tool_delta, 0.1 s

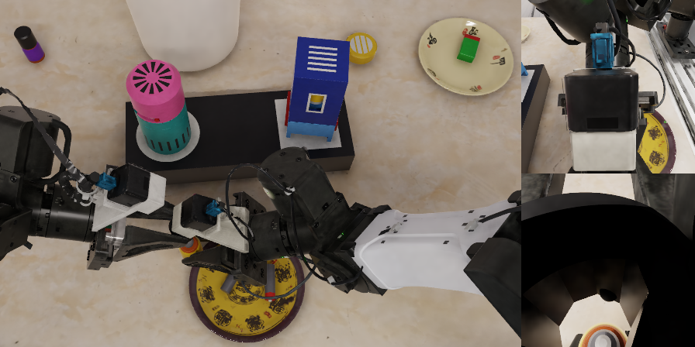R -72 677 204, -87 48 -1, 0 4 100, 27. L -86 597 204, 93 38 0, 0 -1 -100, 25. Camera 745, 2 91 42, 100 -2 0

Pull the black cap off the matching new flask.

R509501499500503498473 L495499501501498498475
